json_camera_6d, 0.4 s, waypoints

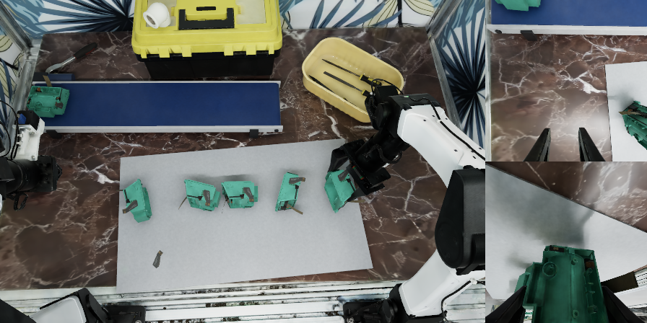R 219 47 841, -37 55 75, 49 80 -35, 71. L -393 20 781, 0 -3 100, 100 -2 0, 31. Camera 871, 0 -39 -92
{"right": {"position": [0.219, 0.047, 0.841], "rotation": [0.793, -0.238, 0.562, 0.488, 0.799, -0.351], "gripper": 0.071}, "left": {"position": [-0.393, 0.020, 0.781], "rotation": [-0.016, -0.999, -0.034, 1.000, -0.016, -0.005], "gripper": 0.031}}

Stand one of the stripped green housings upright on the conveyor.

{"right": {"position": [0.216, 0.039, 0.831], "rotation": [0.771, -0.295, 0.564, 0.527, 0.793, -0.305], "gripper": 0.057}, "left": {"position": [-0.393, 0.020, 0.781], "rotation": [-0.017, -0.999, -0.034, 1.000, -0.016, -0.006], "gripper": 0.031}}
